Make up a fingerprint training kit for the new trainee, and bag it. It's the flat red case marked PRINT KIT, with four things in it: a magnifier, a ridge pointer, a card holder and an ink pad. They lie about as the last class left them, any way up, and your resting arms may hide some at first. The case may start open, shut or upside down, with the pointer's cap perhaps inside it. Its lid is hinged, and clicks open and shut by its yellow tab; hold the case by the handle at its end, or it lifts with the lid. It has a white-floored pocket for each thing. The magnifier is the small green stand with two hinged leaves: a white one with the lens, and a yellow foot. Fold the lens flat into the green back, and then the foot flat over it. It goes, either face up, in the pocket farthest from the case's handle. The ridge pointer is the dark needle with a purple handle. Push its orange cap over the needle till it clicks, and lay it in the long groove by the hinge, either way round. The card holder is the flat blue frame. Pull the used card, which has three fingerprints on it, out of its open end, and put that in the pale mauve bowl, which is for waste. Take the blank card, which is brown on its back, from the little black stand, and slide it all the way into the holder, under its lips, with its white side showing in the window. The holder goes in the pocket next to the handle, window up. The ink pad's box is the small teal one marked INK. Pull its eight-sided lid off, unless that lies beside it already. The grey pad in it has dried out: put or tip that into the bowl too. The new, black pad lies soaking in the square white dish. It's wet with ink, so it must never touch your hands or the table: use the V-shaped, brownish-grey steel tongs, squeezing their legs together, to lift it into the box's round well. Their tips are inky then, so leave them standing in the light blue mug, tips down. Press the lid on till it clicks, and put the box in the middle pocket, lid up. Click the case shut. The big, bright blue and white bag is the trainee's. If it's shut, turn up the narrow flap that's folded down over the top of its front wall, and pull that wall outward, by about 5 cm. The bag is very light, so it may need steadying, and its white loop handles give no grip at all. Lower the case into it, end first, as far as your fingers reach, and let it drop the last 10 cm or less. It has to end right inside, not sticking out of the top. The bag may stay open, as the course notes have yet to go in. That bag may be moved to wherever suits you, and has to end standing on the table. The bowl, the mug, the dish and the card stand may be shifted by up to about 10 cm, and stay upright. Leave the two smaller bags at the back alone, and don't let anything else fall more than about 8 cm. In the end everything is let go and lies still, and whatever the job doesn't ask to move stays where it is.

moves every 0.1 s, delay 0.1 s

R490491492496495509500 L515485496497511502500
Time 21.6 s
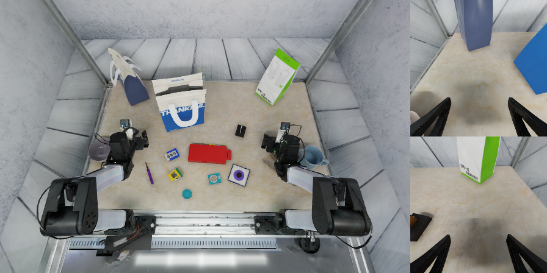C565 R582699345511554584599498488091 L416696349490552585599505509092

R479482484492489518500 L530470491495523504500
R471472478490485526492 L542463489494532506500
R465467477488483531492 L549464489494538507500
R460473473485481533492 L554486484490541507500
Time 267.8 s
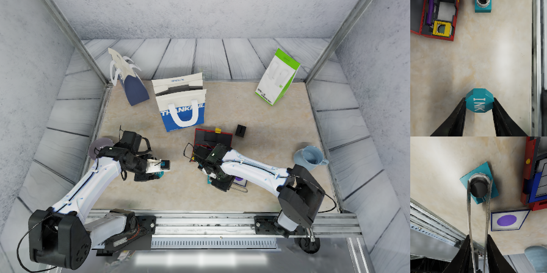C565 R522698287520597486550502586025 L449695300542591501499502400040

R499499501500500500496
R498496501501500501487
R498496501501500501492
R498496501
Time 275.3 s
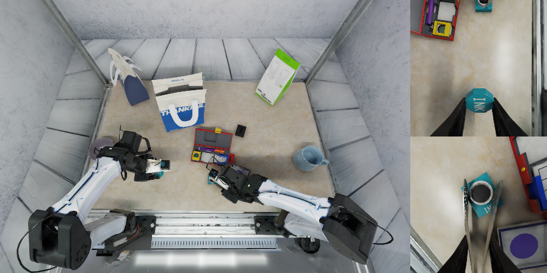C565 R522710285476596515553500585033 L449695300542591501499502400040

R501489499
R499491500
R498492502
R497492502
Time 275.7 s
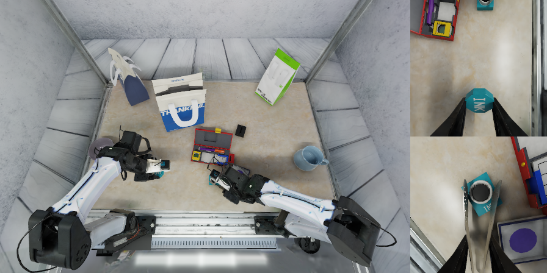C565 R523709284477596514553500585033 L449695300542591501499502400040

R497492502
R497492502
R497492502
R496493503
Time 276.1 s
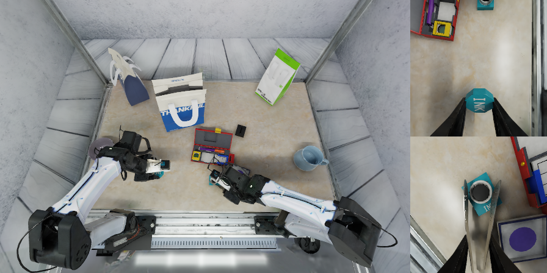C565 R524708284476596514553500585033 L449695300542591501499502400040

R496495503
R498498502
hold
hold
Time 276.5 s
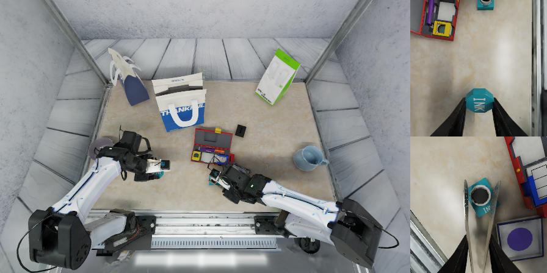C565 R523707285475596515552500585033 L449695300542591501499502400040

hold
R500495500500500500492
R500489500500500500492
R500484500501500500489
R500482500501500500493
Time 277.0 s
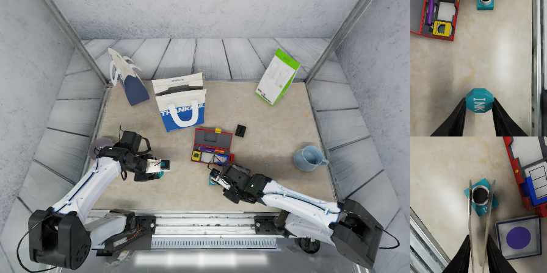C565 R523705285475595515552500585024 L449695300542591501499502400040

R514480503498499494494
R527479506496498489500
R526485504496498489500
R532487501495496487500
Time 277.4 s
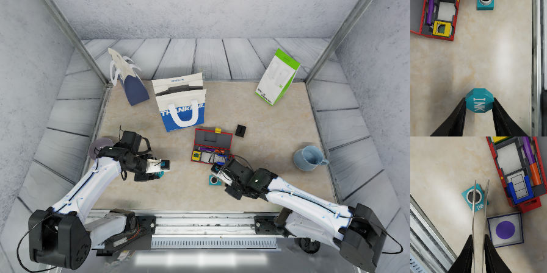C565 R525697288477596516553499585018 L449695300542591501499502400040

R539488499493495484500
R538487502493495484500
R540485504493494483500 L513501499500500503490
R543486502492493481500 L527501497500500506490
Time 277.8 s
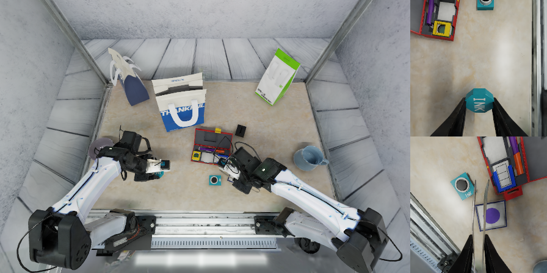C565 R533692291485598512552497585018 L449695300542591501499502400040

R541489500492494482500 L531501498500500507490
R543487500491493481500 L532501502501497509490
R544486500490493480500 L532501507502494510490
R541487501491494481500 L530501509502494510490
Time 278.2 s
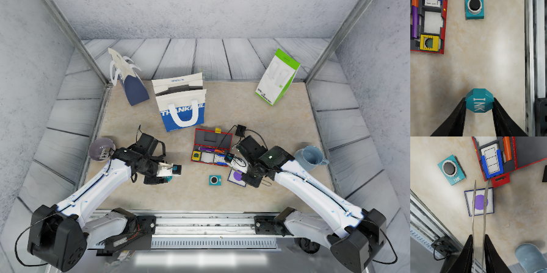C565 R543685295498600507548495587018 L460695296536593497494499400040

R543486500491493480500 L531502509503493510490
R545484500490493480500 L533502509503493510490
R542485500490494481500 L531502508503494510490
R543483501490494480500 L533501508503494510490
